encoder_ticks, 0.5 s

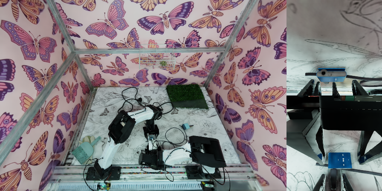R joints 84 106 46 -10 51 63, 167 8 22, 79 13 -60, 17 -98 2, 23. L joints -46 127 95 -72 21 -54, 206 1 26, -42 -8 -90, 18 -98 1, 53. Camera -121 60 871, 66 0 -75, -1 -100 0
3000,3253,2572,1935,2627,2764,23,1521,3493,3127,1228,2285,1433,53

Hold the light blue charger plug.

2971,3089,2619,1736,2508,2829,24,1526,3441,3157,1274,2255,1561,54
